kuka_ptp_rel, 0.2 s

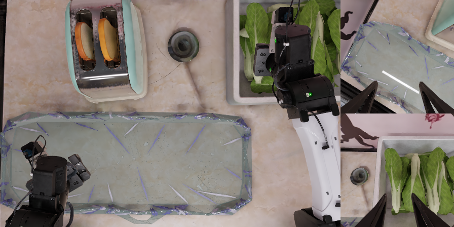R joints 12 129 128 -56 6 9, 554 -208 181, 55 0 -83, 2 -100 1, 51. L joints -9 70 57 -58 -14 -36, 261 309 145, 34 21 -92, 51 -86 -1, 88. Camera 366 10 953, 4 3 -100, 0 -100 -3

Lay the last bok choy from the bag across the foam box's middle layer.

R: PTP_REL {A1 -0.92, A2 -2.29, A3 3.25, A4 -4.39, A5 -0.94, A6 -0.98}
R: GRIP(54.1)
L: GRIP(89.5)
